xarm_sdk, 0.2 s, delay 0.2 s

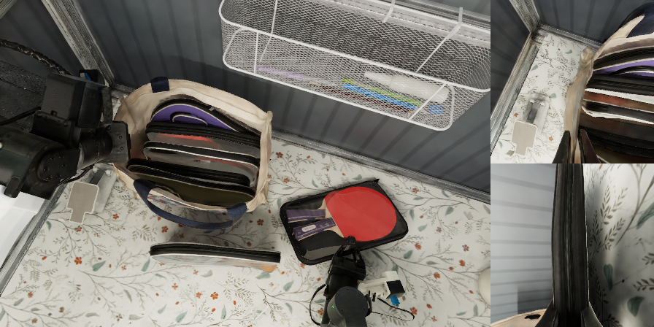R 515 -185 56, 96 -6 -27, -27 -16 -95, 17. L 518 336 247, 53 21 -82, 35 -94 -1, 8. Camera 322 24 779, 39 10 -92, 31 -95 3
right.set_servo_cartesian([515.3, -184.6, 55.6, -105.7, -9.7, -91.1])
right.set_gripper_position(155)
left.set_servo_cartesian([518.4, 335.6, 247.1, -179.3, -34.9, 20.3])
left.set_gripper_position(73)

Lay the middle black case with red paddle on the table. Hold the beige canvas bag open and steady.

right.set_servo_cartesian([518.6, -191.6, 51.4, -103.3, -8.9, -94.2])
right.set_gripper_position(1)
left.set_servo_cartesian([518.5, 335.6, 247.1, -179.2, -34.9, 20.2])
left.set_gripper_position(0)
